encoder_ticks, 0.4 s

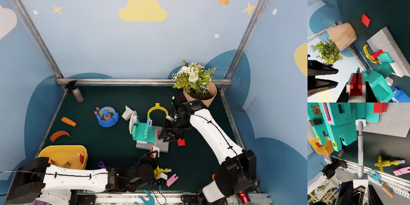R joints 23 88 83 -77 -35 32, 232 -107 210, -13 56 -82, -17 -82 -54, 25. L joints -82 86 49 2 -44 89, 172 -70 171, 77 -49 -41, -9 56 -83, 22. Camera -117 -63 898, 63 0 -77, 0 -100 0
2307,3050,2987,1168,1649,2413,25,1118,3030,2610,2071,1551,3057,22

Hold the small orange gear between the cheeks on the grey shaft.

2295,3034,2963,1134,1719,2306,25,1109,2955,2714,1858,1557,3000,0
